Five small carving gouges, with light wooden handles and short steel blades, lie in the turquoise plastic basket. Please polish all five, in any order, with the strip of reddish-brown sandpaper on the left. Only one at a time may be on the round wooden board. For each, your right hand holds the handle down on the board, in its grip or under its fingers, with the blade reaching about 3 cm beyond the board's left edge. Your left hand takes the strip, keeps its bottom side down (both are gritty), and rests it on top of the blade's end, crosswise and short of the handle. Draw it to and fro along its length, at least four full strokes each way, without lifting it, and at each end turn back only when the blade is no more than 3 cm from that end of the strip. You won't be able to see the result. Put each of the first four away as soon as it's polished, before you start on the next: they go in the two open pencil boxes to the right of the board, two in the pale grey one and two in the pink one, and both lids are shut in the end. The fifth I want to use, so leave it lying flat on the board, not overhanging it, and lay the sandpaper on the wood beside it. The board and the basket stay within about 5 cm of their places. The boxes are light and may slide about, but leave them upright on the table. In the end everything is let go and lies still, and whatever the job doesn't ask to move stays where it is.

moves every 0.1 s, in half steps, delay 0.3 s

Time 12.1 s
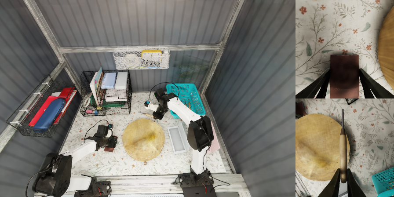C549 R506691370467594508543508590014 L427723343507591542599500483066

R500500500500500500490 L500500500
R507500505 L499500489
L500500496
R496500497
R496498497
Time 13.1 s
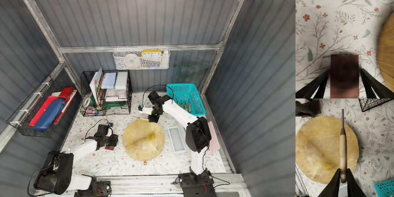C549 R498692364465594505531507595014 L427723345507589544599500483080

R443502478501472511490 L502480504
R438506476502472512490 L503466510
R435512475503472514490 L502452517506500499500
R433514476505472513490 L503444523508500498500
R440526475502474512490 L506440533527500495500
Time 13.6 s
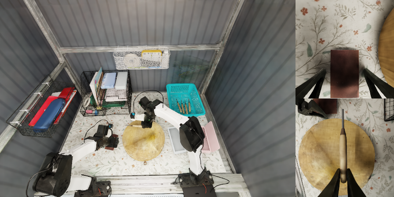C549 R486697356465594496513509599014 L427723343507591541599500483088

R452530482501478511490 L507440544544500493500
R464530487501482511490 L507444548552500491500
R477522490500486509490 L509452552548500493500
R484520490499490507490 L511448560552498491500
R486516494499492507490 L511442564556498491500
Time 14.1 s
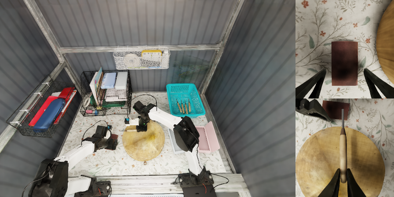C549 R477703352463592492498508600014 L426721337507592539599500483088

R488518495498494505490 L510438562558498490500
R490520494498494505490 L509434565556498491500
R492514493497496504490 L510434567550498492500
R492506493497496504490 L509430565560498489500
R490498494498496505490 L509428561570498488500
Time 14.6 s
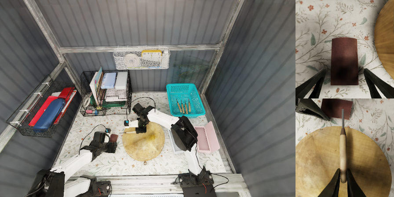C549 R475708352462592492495507600014 L426721336509586550599500483088

R492496493498496505490 L508424554579500488500
R492496493497496504490 L509412561587500486500
R493496490497496504490 L509404570577500487500
R495496491 L509404570561498491500
R497498495 L510406567548498493500
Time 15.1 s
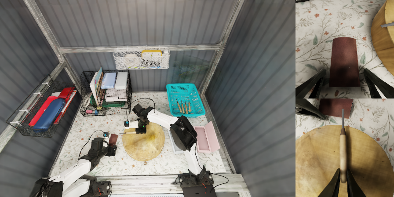C549 R475710352461592492495507600014 L426723335511575565599500483088

L509412561542498494500
L508420554537498494500
L506424551537498492500
L507428548535500493500
L506436542529500494500
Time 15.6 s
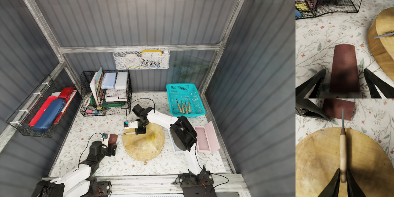C549 R474709351460591490493507599014 L426720337512564576599501484088

L507448535522500495500
L506462524516500496500
L502480512510500497500
L502494504
L500500500
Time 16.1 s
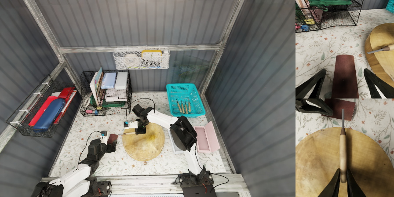C549 R474709351460591490493508599014 L427712342513554583599501484088

L501504497
L498506496
L500506496
L500506496
L500506496
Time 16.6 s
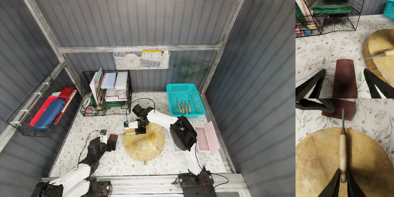C549 R474710351460591490493508599014 L427710344513551585599501484088

L498506496
L498506496
L500506496
L501506497
L500506496
L498506496
L498506496
L501524497
L502544499498502501500
L502554499
L502540504
L505506513512502498500
L506490520517502498500
L503498510511502499500
L502508504506502499500
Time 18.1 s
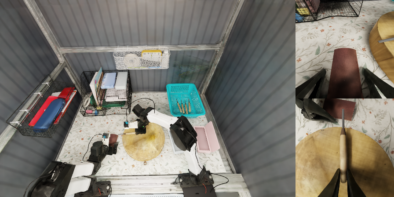C549 R474710351460591490493508599014 L427722341513558581599500484088

L503506501
L501510497
L501518493496502502500
L502524490
L500528487492502502500
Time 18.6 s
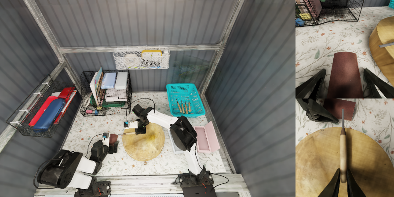C549 R474710351460591490493508599014 L427722343513553584599500484088

L499530485492502502500
L498530483490502503500
L499530480488502502500
L500530478488502502500
L500530478488502502500
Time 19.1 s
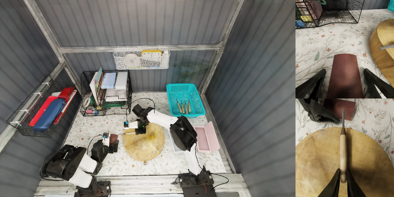C549 R474710351460591490493508599014 L427722345513550585599500485088

L500530478488502502500
L498530479488502502500
L498528479488502502500
L500528478488502502500
L498528479488502502500
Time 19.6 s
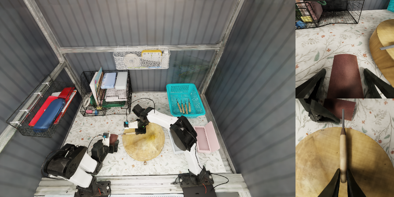C549 R474710351460591490493508599014 L427722345513550586599500485088

L498528479488502502500
L500524482488502502461
L498524483488502502461
L498524483488502502480
L498524483488500502485
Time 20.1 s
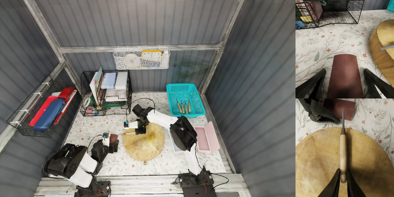C549 R474710351460591490493508599014 L427722345513550586599500484079

L497524481488500502485
L498524483488500502485
L493498486489500501490
L487470489492500502490
L483446493
L484426504500498500490
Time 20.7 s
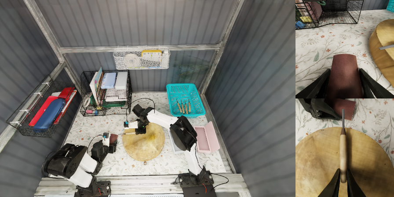C549 R474710351460591490493508599014 L427722345514550585599500484066

L489414517506498499490
L492402527510498497490
L494416528509490486490
L494426528509480475490
L497438529509474466490
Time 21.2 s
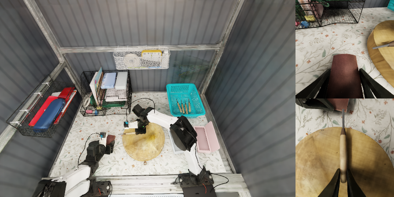C549 R474710351460591490493508599014 L424715340513556582599499484066

L497434533513468460490
L497422542520464456490
L498414548523462454490
L516412552527470465490
L532414553531480477490
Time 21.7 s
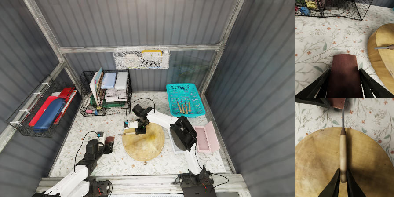C549 R474710351460591490493508599014 L424715337513564576599485496066

L540414556534486487490
L523416556533486490490
L516408561537486489490
L516402566540486490490
L524404564540490490490
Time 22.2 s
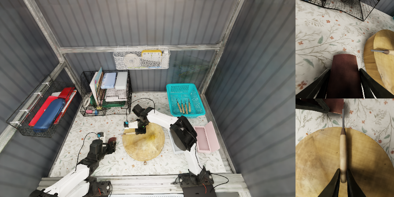C549 R474710351460591490493508599014 L428716336513567573596474507066

L526406563539490489490
L524406564539490489490
L524404564539490489490
L526404563539490489490
L522404563538490487490
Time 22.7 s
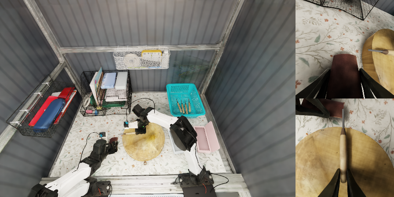C549 R474710351460591490493508599014 L431717336511567573596475508066

L516406561538490487490
L512408562538490487490
L513408559538492487490
L515408558538492487490
L515410558537492485490
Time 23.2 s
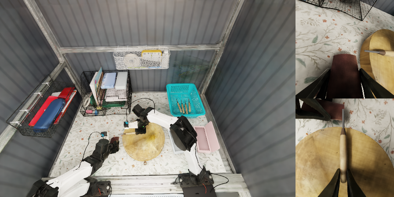C549 R474710351460591490493508599014 L433716337510567574597476509066

L514416553536494486490
L511434539528496490490
L509456525520498492490
L510464519517500493490
L509466518516500492490
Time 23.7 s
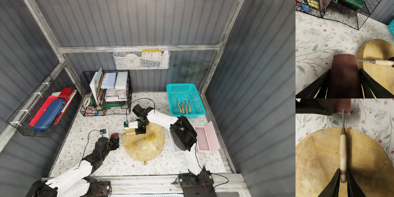C549 R474710351460591490493507599014 L433710342509560580596472510066

L511468517514502493490
R503500496 L511468517514502493490
R505502497 L513472516512502494490
R504504495 L510474515512502494490
R504506495 L508478511508502494490
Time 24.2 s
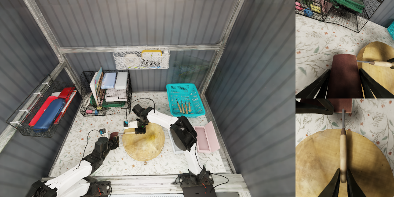C549 R473709352458590491493507600014 L433708343508558581596472511066

R504506495 L507482510506502495490
R503508494 L506486508504502495490
R503508494 L505490506
R502506495 L505492504
R502506495 L505494504
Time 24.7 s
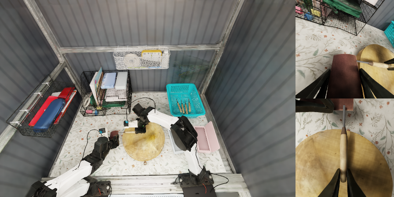C549 R473708352458590491493506600014 L433706344508555583595471510066

R502506495 L504494503
R502506495 L504494503
R502506495 L502494504
R500506496 L502494504
R500506496 L484494499
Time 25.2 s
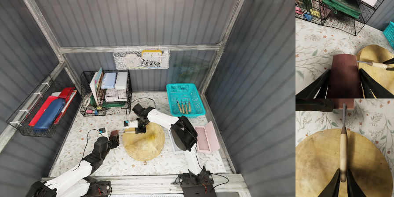C549 R474709352458591491493506600014 L434706344509554584595470509066

R500506496 L469496496
R500506496 L470498495
R503508494 L467508488497500506490
R511512490496498493490 L462524484492496511490
R511512490496500493490 L456530480490494512490
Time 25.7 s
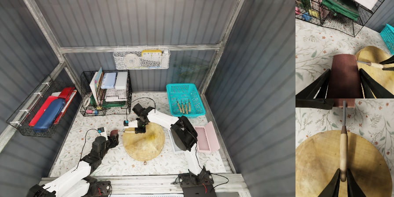C549 R473708352457590492493506600014 L433703345513552584594465507066

R511512492496500493490 L453536479487492514490
R504506498 L461554473481494515490
R484492513503500510490 L465586464469496518490
R483490516504500512490 L465604460463498519490
R482490514504500512490 L462606461462496518490
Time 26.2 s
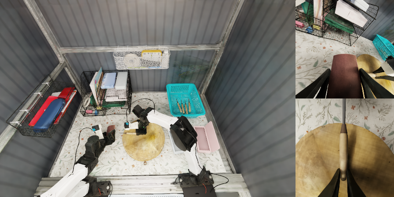C549 R476710349463592489493509599014 L429693348515540591592461502066

R482490514504500512490 L463608460462498518490
R484490513503500510490 L471610458461498516490
R485492510503500510490 L477614456459498517490
R483492511503500510490 L482616453458498515490
R484492508503500510490 L480620454456496516490
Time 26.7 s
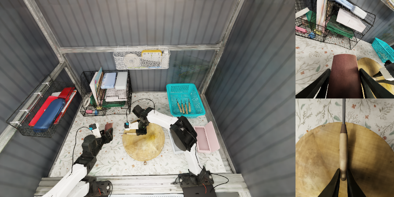C549 R476710349464592489493509599014 L426690349514536592592461501066

R488492506503500505490 L479620452456494516490
R497494499 L478622453456494516490
R504498498 L479616452458494515490
R506498499 L483598459461496511490
R504498500 L488570468471496509490
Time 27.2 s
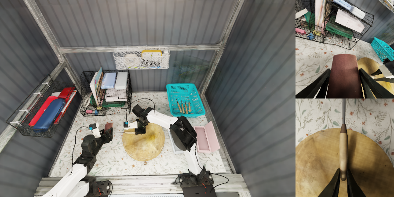C549 R473710351459591490492507599014 L426691349515536592593462499066

R504498500 L492548477478498505490
R504496500 L494536480483498502490
R503498501 L499526485488500502490
L500516491491500500490
L500508496
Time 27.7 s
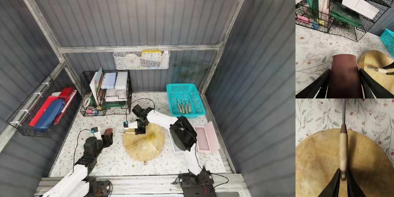C549 R473710351459591490492507599014 L424702345511548587594467506066

R502498504
hold
L501496502
L501496502
L502496504
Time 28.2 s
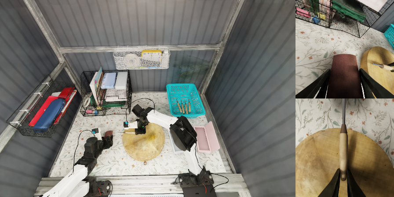C549 R474709351460591490492507599014 L424705343510553584595469508066

L502496504
L502496504
L502494504
L501494502
L501494502
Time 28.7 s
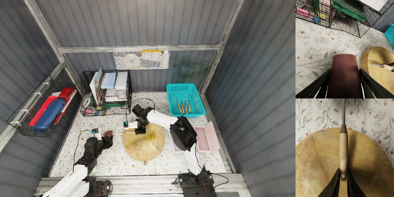C549 R474709351460591491492507599014 L423705343510554584595469508066

L501494502
R500504500 L501494502
R500508500 L501494502
R500512500 L501494502
R501516497 L501494502
R501516497498500501514 L501496502
R503516496498500501509 L501496502
R503518496497500499506
R503518494
R504516491
R503518494
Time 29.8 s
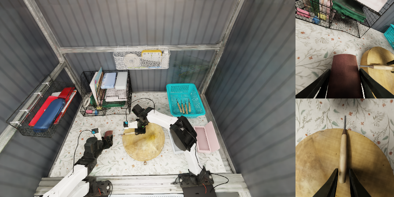C549 R473709351459591491492506600023 L423705343510553584595469508066

R503516494
R502512495
R502510495
R502510495
R501506497
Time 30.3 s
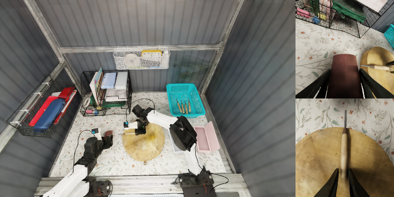C549 R474710351460591491492507599022 L423705343510553584595469508066

R499504498
hold
hold
hold
R497498499 L515492503
